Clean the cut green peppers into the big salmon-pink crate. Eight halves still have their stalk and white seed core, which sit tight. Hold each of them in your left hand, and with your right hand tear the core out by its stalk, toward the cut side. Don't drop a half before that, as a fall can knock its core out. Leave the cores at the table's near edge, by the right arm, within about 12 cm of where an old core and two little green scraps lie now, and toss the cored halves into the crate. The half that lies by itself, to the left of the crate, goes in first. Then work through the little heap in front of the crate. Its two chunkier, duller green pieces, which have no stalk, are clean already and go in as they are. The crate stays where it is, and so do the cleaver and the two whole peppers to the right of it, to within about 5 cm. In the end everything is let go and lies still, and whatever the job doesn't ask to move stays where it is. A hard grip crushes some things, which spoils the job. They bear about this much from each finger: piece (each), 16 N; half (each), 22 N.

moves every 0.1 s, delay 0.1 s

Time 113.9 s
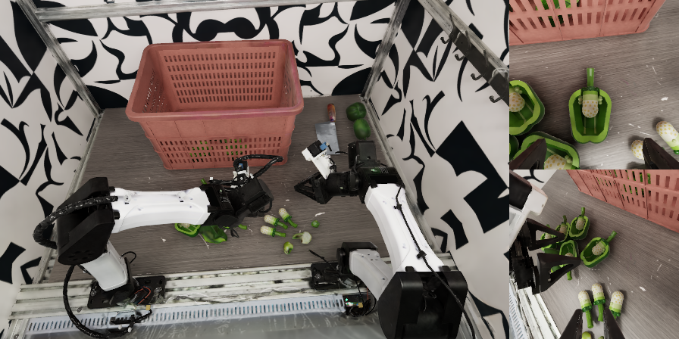C555 R527667352425559530560541569019 L491686355510576564599496489084

L496531506498500505500
L495528505498500505500
L495527504497500505500
L495527503497501506500
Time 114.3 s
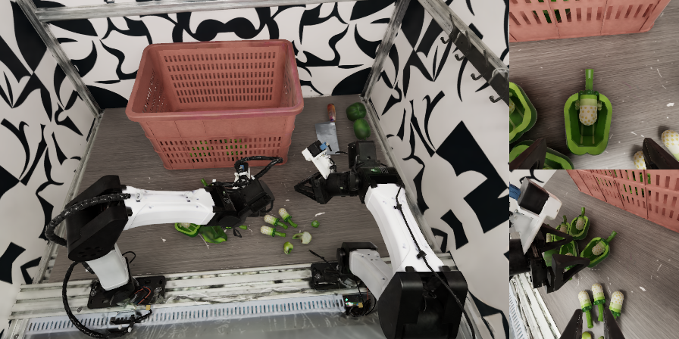C555 R527667352425559530560541569019 L492691357510575565599494491084

L495528502497501507500
L494528501497502507500
L493525499497502507500
L493522498497502507500
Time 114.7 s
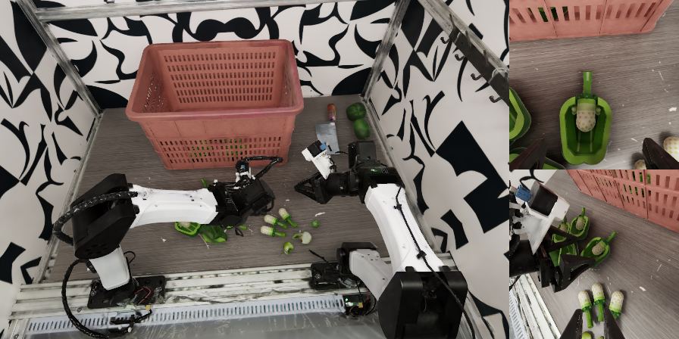C555 R527667352425559530560541569019 L492693359511575565599494491084

L493521498497502507500
L492520498497502507500
L492521497497502508500
L491521497496501508500
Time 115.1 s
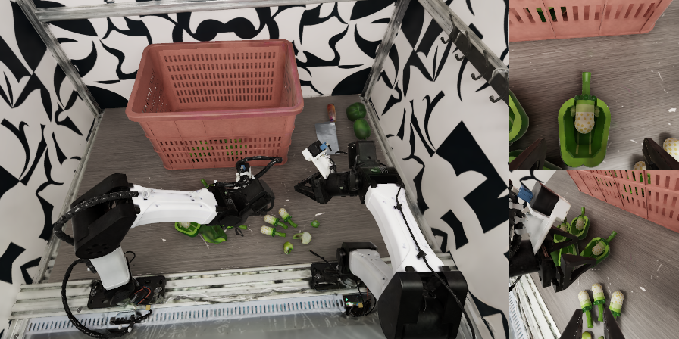C555 R527667352425559530560541569019 L492693359511575565599494491084

L492519497497501507500
L493512497497501505500
L495505498499501503500
hold
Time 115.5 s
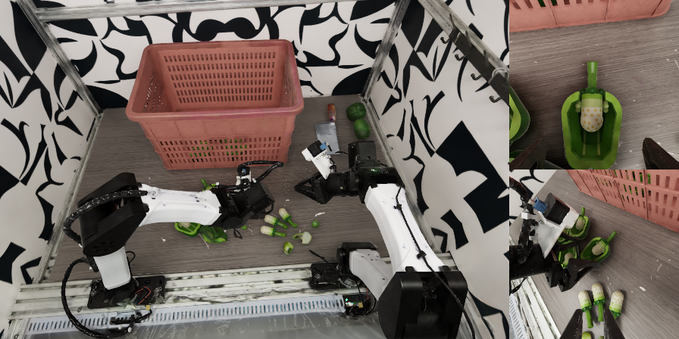C555 R527667352425559530560541569019 L491698358507578563599499490084

hold
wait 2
L500501502
L500504504
L500505505
